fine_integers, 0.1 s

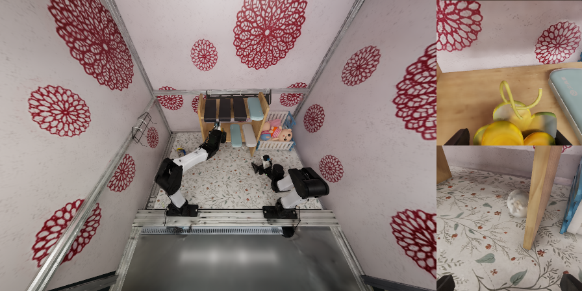R 322 -214 86, 86 43 -27, 45 -89 -1, 91. L 453 76 266, 95 -13 -27, -13 -99 1, 64. Camera -161 52 878, 63 3 -78, 2 -100 -2
32174,-21381,8628,-22440,-5250,-16894,9140,45348,7617,26609,24325,-1427,18389,6377

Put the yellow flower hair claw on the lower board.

32168,-21384,8620,-22430,-5246,-16911,9140,50241,7117,25837,24509,-1936,18129,5830
